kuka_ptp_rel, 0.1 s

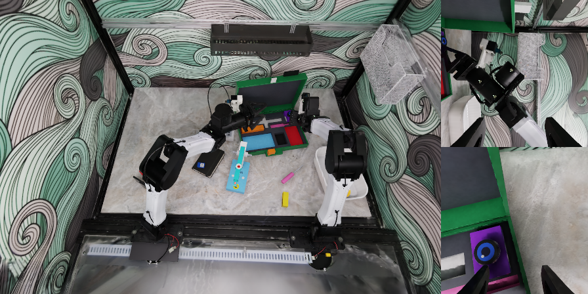R joints 2 121 80 -6 3 5, 544 -293 55, 68 -3 -73, -6 -100 -2, 55. L joints -35 114 73 42 28 -91, 423 -91 245, 45 -89 1, 0 1 100, 61. Camera -159 45 956, 50 3 -86, 3 -100 -1

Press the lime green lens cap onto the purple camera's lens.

R: PTP_REL {A1 -0.04, A2 0.03, A3 0.25, A4 -1.32, A5 2.63, A6 2.91}
R: GRIP(55.2)
L: GRIP(61.9)
